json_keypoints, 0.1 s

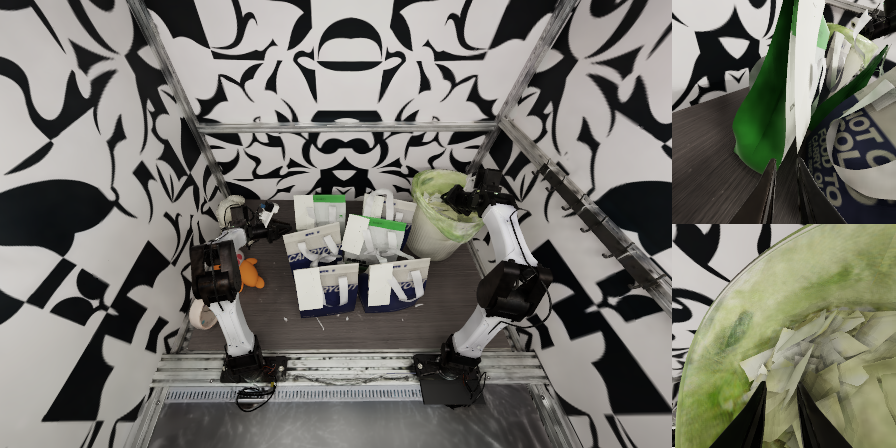R 497 -366 272, 73 13 -67, -32 -80 -50, 31. L 467 235 148, 39 -88 -28, -83 -47 31, 22. Camera -118 61 893, 63 -2 -78, -1 -100 1
{"right": {"points": [410.0, -381.5, 353.1, 505.7, -345.3, 285.3, 489.2, -386.7, 259.5]}, "left": {"points": [420.2, 340.2, 181.3, 449.6, 225.0, 154.8, 484.7, 244.8, 141.6]}}

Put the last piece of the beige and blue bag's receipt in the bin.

{"right": {"points": [406.4, -379.3, 357.0, 502.9, -343.0, 290.3, 486.3, -384.7, 263.9]}, "left": {"points": [422.8, 322.5, 182.0, 449.3, 206.0, 157.8, 484.6, 224.4, 144.3]}}
